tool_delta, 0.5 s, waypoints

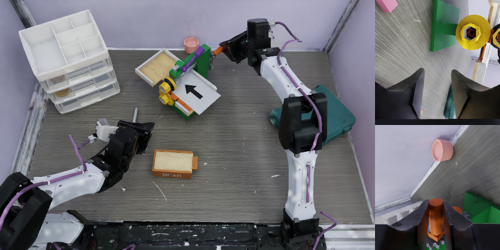R 134 810 769, -28 54 79, 42 81 -41, 18. L -121 869 471, 13 46 88, 28 -86 42, 36. Camera 980, 0 87 49, 100 0 0

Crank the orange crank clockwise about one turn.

R488477518508490501486 L500500500500500500499
